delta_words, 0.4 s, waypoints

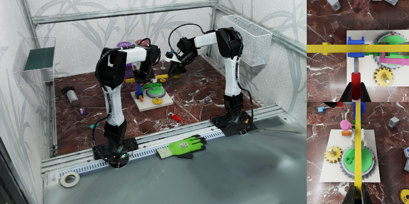R 90 731 1247, -72 65 -26, -35 -1 94, 10. L -62 716 1127, -17 89 43, 94 2 34, 12. Camera 861, 0 60 80, 100 0 0

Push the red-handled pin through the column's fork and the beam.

R right 0 tipaway 0 close 10 L left 1 away 4 tipaway 0 close 12
